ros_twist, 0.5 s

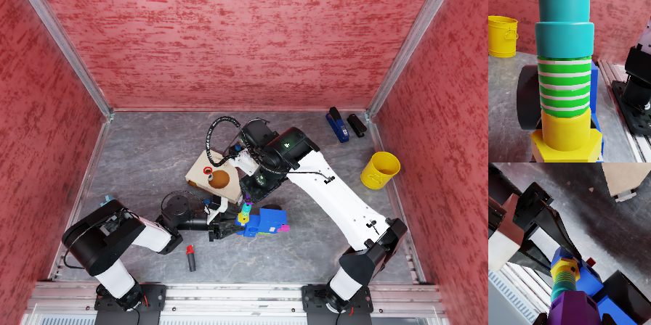R 224 -50 261, 0 32 -95, 67 -71 -24, 31. L 191 -20 139, -1 -100 -7, -98 -1 19, 36. Camera -83 -38 924, 52 1 -85, 1 -100 -1

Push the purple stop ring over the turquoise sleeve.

right_twist: {linear: {x: -0.005, y: 0.005, z: -0.019}, angular: {x: 0.00, y: 0.00, z: -0.01}}
right_gripper: {position: 0.000}
left_twist: {linear: {x: 0.000, y: 0.000, z: 0.000}, angular: {x: 0.00, y: 0.00, z: 0.00}}
left_gripper: {position: 0.000}
